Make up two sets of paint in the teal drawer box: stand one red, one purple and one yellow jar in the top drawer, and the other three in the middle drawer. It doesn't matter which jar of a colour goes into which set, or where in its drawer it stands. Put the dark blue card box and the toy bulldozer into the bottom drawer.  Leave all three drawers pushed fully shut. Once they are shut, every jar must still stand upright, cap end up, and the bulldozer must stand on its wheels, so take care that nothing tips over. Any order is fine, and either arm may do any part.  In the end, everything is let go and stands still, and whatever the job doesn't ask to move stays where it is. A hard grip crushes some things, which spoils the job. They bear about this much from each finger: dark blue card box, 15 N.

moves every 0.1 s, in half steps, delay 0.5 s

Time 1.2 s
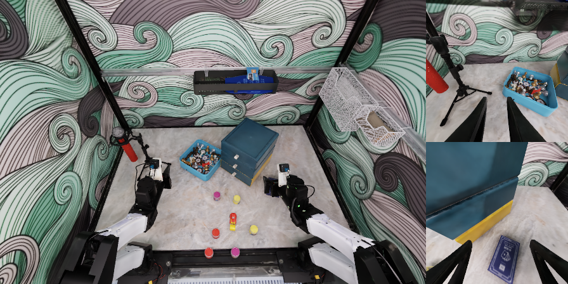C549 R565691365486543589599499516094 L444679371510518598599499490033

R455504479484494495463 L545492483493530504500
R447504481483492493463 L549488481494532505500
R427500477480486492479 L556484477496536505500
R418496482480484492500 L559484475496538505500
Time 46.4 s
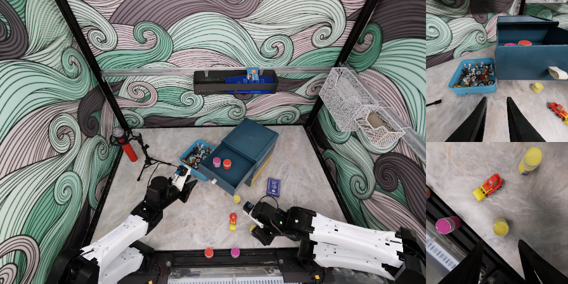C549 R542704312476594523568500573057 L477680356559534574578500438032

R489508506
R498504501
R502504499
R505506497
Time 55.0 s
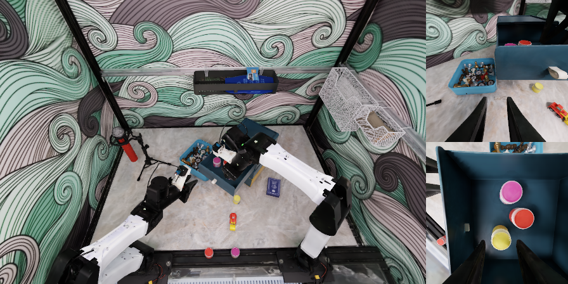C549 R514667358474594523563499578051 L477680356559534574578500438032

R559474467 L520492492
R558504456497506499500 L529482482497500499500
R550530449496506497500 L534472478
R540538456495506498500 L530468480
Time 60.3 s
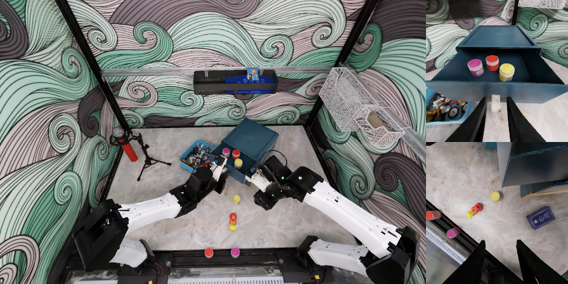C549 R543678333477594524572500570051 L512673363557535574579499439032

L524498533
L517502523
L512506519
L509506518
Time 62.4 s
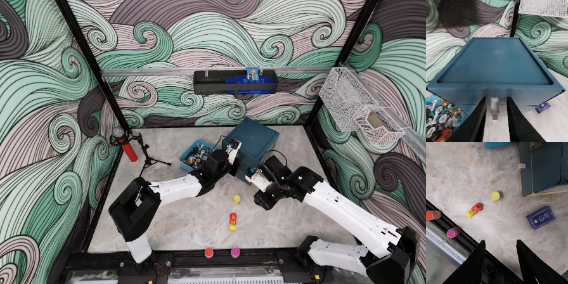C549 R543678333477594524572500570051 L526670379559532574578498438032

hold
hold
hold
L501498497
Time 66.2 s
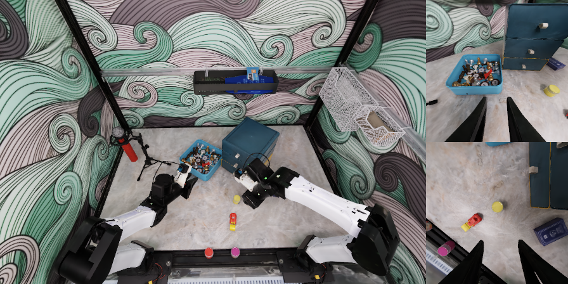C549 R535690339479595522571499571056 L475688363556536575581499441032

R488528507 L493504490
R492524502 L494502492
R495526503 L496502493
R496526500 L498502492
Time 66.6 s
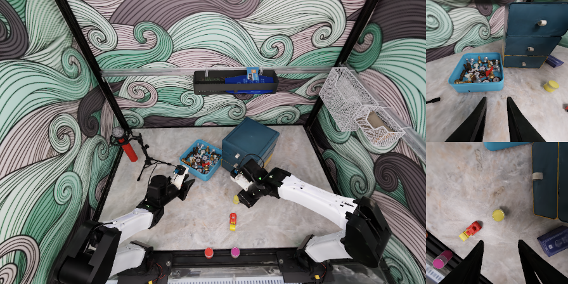C549 R531694342478595524571499570056 L473689362557535574579499439032

R494528501 L498502492
R497526499 L496502493
R499522498 L498500496
R503518496
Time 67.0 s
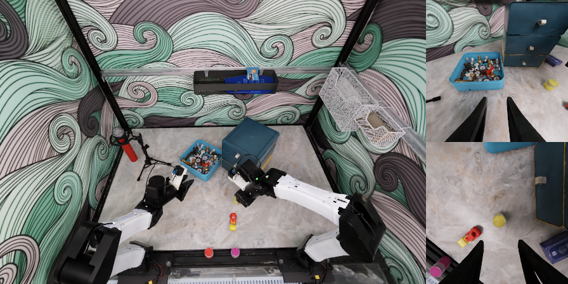C549 R529696344477594524571499570056 L472689361558535574579498439032

R504518495
R503518494
R503518494
R503516494
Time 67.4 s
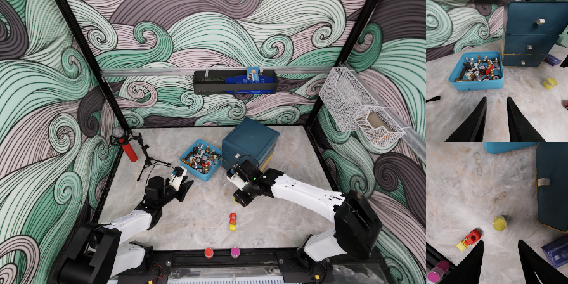C549 R527698345477594524571499570056 L471690361559534573579499438032

R501508497
hold
hold
hold
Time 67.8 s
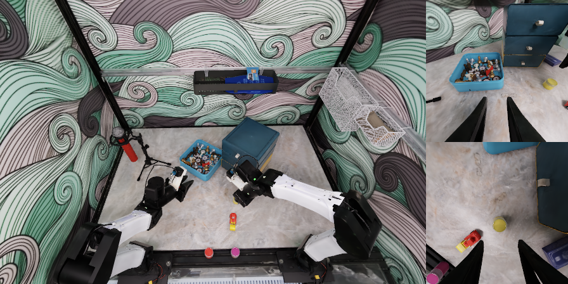C549 R527698345477594525571499570056 L471689361559533574578499438032

hold
R499510503
R497520504
R492544511
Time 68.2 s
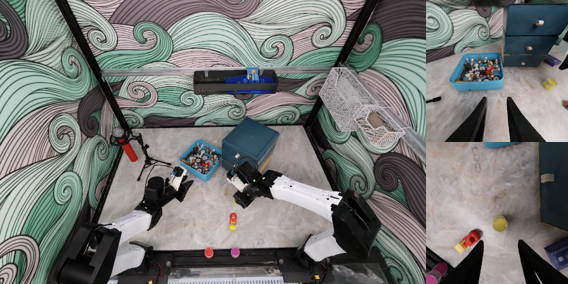C549 R528700344478594524572499570056 L471689361559533574578499438032

R488560515
R483564520
R479556525
R479536525505502506500
R482522521505502506500
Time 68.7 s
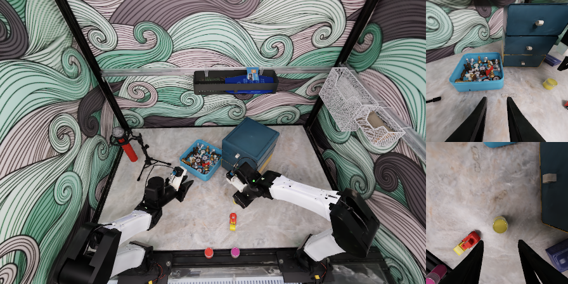C549 R527702345478595524572499570056 L471689361559533574578499438032

R488508515505502506500
R492502511
R497500506
hold
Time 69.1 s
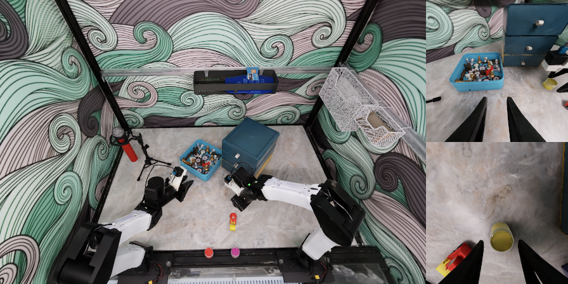C549 R526713346480596522572499570056 L471689361559533574578499438032

hold
hold
hold
hold
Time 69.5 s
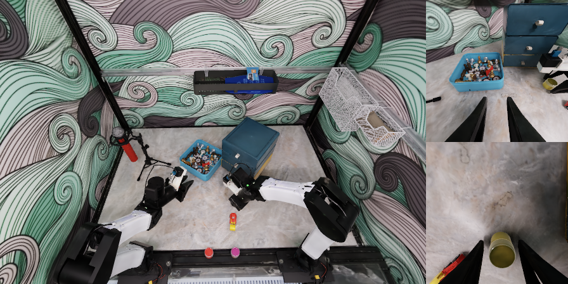C549 R524715348478594524572499569056 L471689361559533574578499438032

R503500501499500498460
R502500499500500500460
R500500500500500500462
R500498500500500500468
R500498500500500500468
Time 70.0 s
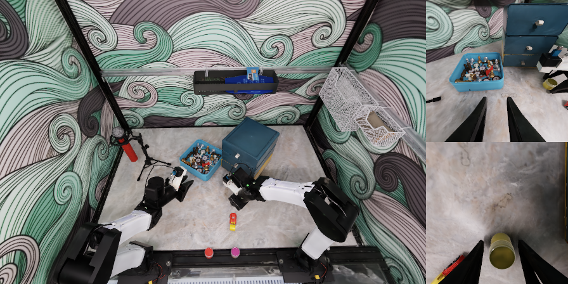C549 R524715348477594524572499569056 L471689361559533574578499438032

R500500500500500500468
R500488500
R502478499
R504448498
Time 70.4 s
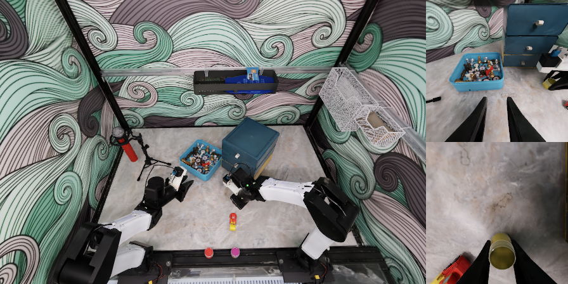C549 R524715348477594524572499569033 L471689361559533574578499438032

R507418496
R504416498
R503402501
R511402494
R516400492
R519392492 L507500501
R522390491 L514500501
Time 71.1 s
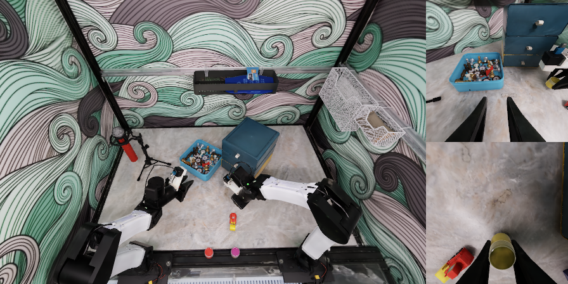C549 R525711347479595523572499569033 L471689361559533574578499438032

R523396488 L518500504
R524396485 L538498507
R523394483 L552492513
R523396483 L560482520505494497500
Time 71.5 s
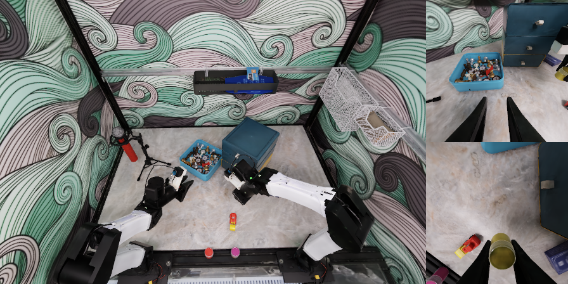C549 R526698347478595524572499569033 L471689361559533574578499438032

R522402482 L569468532509492495500
R526408480 L576462537511490494500
R526416480 L576462537511490494500
R520430483500498500490 L578466536510488493500
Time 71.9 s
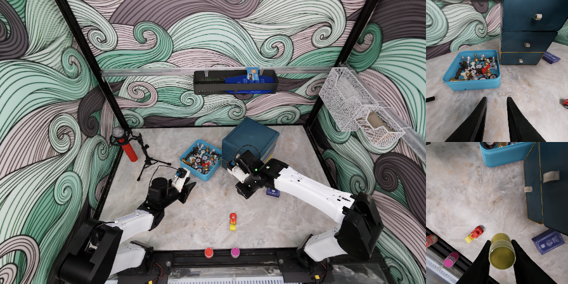C549 R528684346478594525573499568033 L476692359559537571577499436032

R517442484 L577468534510488493500
R515454485 L576470532507488492500
R510464488 L552468529507490492500
R507470492 L542468528507490492500
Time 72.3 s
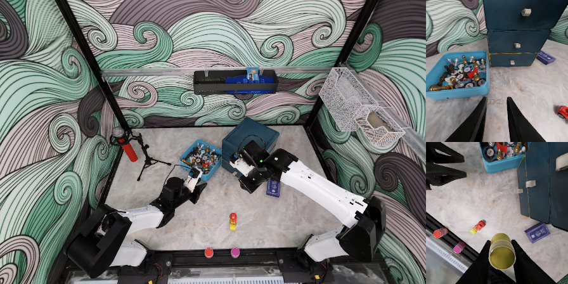C549 R530672346479595525573499568033 L488693359561538570575499434032

R504474495 L538474525507490492500
R501474497503498505490 L542480523505492493500
R502474499505498506490 L541480517505494493500
R500474500505498506490 L533476519505494493500
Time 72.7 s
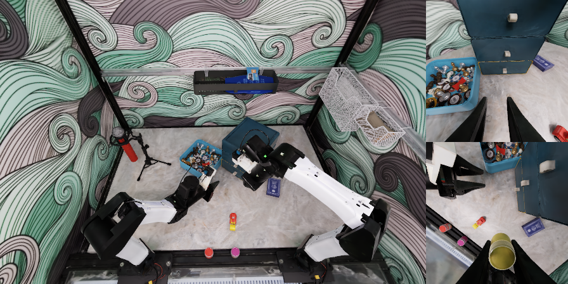C549 R532666344480595524573499568033 L501692361560538570576500435032

R500478500505498504490 L527474517505494493500
R500482500505498504490 L522478516505496493500
R502490499 L521482514503496494500
L523486513503496496500
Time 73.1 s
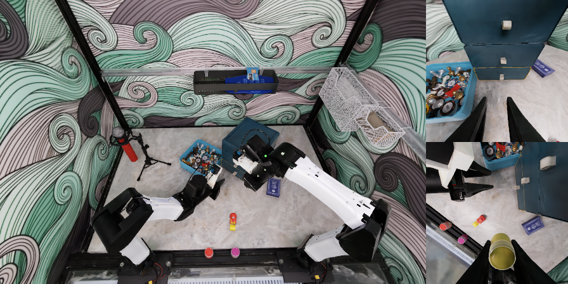C549 R532666343481595523573499568033 L507691363559537572577500436032

L527482513503498494500
R499504498 L525484514503498494500
R499504498 L517488511
R499504498 L513488511
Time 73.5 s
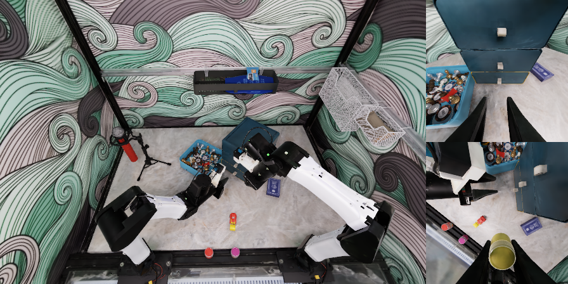C549 R532663344479594525573498568033 L510690364559536573578500437032

R499504498 L512484510503496496500
R499504498 L512484510504498495500
R499504498 L510484511503498496500
R500504500 L510486511
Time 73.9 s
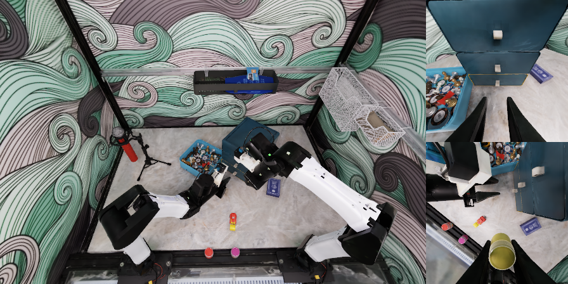C549 R533662344478594526573498568033 L512690365559536573578500437032

R500504500 L507488510
L505494504
R499504498
R500504500
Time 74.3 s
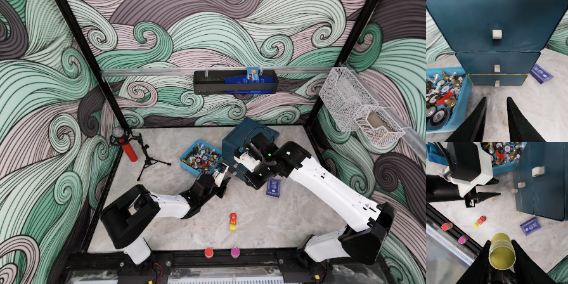C549 R533662344478594526573498568033 L513690365558535573578500437032

hold
R499504498
R500504500
hold
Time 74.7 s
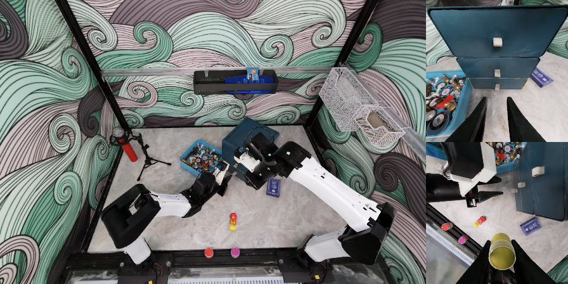C549 R533662344478594526573498568033 L514688366558534574578500438032

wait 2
L506504508
L513506516
L529512537
L540512554
L545508560
L541502555
L524498542
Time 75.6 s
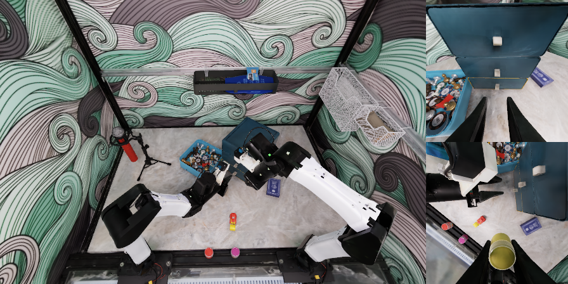C549 R533662343478594525573498569033 L514688366558534574579500438032

L516498530
L504502516
L500504509
L496506505
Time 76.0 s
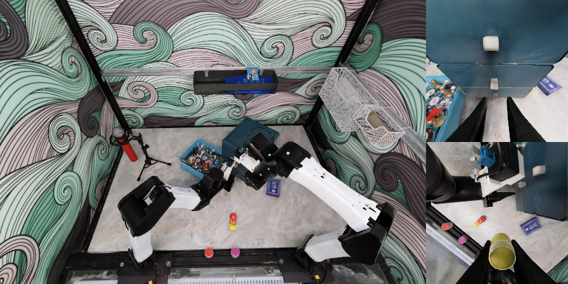C549 R533662343478594525573498569033 L522691374558535574579500438032

L495506503
L496504505
L496504505
L497504504
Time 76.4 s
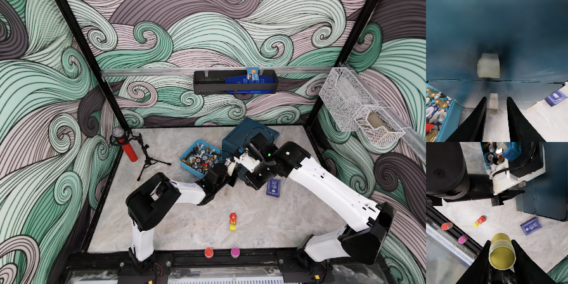C549 R533662343478594525573498569033 L525690378558533574579499439032

hold
L500500500502502499468
L500498500502500499468
L500498500502500499486
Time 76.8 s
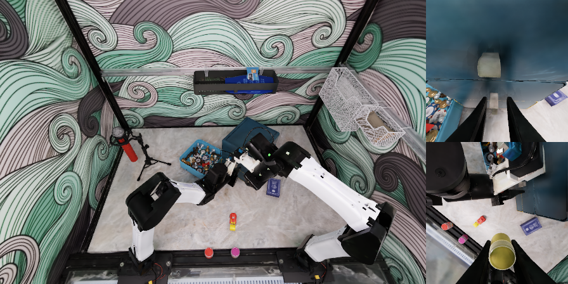C549 R533662343478594525573498569033 L525690378558534574579499439032

L502498499502500499488
L502498499502500499488
L502498499502500499488
L495498491
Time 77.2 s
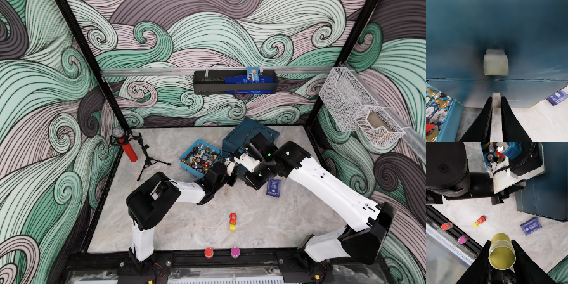C549 R533662343478594525573498569033 L524691379558534574579499438014

L489498483
L471500463
L454500443
L439500428
L437500423
L441500427
L441500427
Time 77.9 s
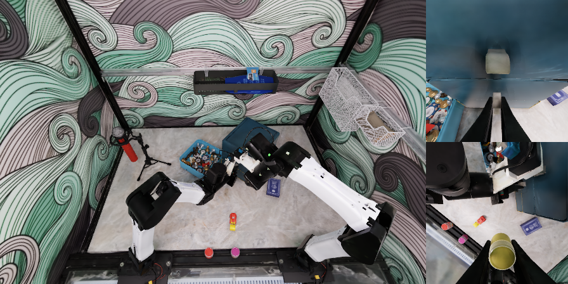C549 R533662343478594525573498569033 L524691378558533574579499438013

L445500430
L448500435
L460500451
L469500458
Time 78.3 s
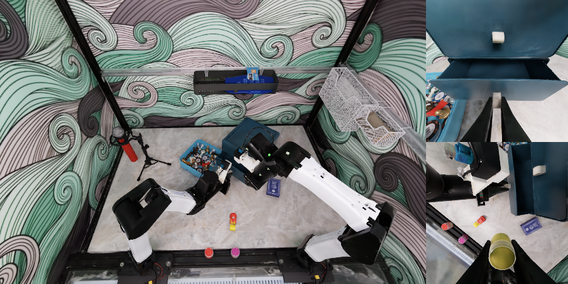C549 R533662343478594525573498569033 L516691368559533574578499438013

L471500463
L472500465
L476500467
L479500473
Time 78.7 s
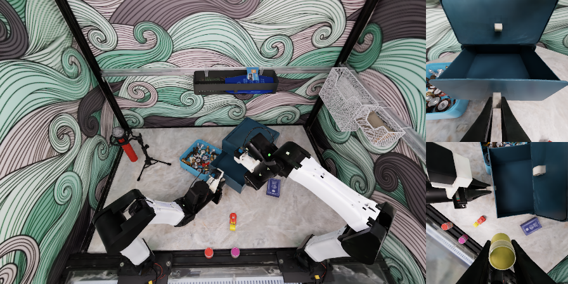C549 R533662344478594525573498569033 L507691358559533574578499438013

L482500474
L482500475
L482500475
L483500477
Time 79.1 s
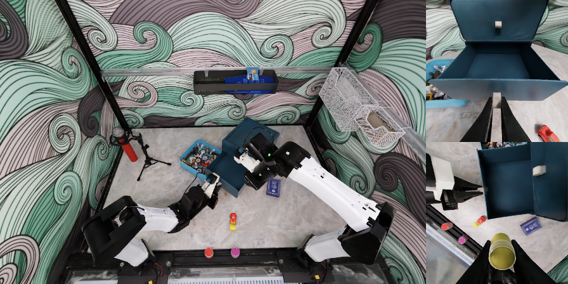C549 R533662344478594525573498569033 L504691354559533574578499438013

L485500481
L490500485
L492500489
L493500490
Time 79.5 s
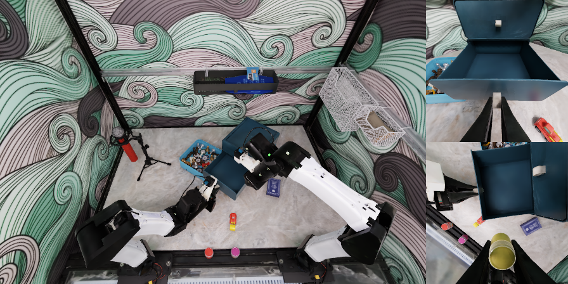C549 R533662344478594525573498569033 L502691351559533574578499438013

L493500490
L493498490
L494500492
L498500496
